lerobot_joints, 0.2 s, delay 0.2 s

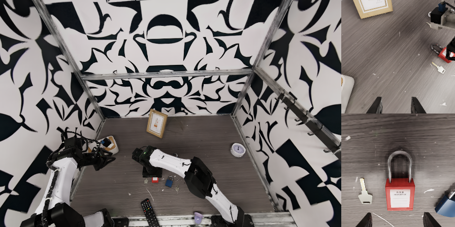R joints 59 135 118 -74 0 61, 229 88 59, -1 -1 -100, -3 -100 1, 58. L joints 25 75 63 -62 42 68, 281 307 202, 44 -54 -72, -76 -65 2, 35. Camera -62 -17 877, 70 0 -72, -2 -100 -2
{"right_j1.pos": 59.3, "right_j2.pos": 134.6, "right_j3.pos": 117.6, "right_j4.pos": -74.2, "right_j5.pos": -0.3, "right_j6.pos": 60.8, "right_grip.pos": 61, "left_j1.pos": 24.7, "left_j2.pos": 75.2, "left_j3.pos": 63.2, "left_j4.pos": -62.0, "left_j5.pos": 41.7, "left_j6.pos": 68.4, "left_grip.pos": 37}

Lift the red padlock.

{"right_j1.pos": 59.2, "right_j2.pos": 134.8, "right_j3.pos": 111.9, "right_j4.pos": -68.5, "right_j5.pos": -0.2, "right_j6.pos": 60.6, "right_grip.pos": 62, "left_j1.pos": 24.7, "left_j2.pos": 75.2, "left_j3.pos": 63.2, "left_j4.pos": -62.0, "left_j5.pos": 41.7, "left_j6.pos": 68.4, "left_grip.pos": 37}
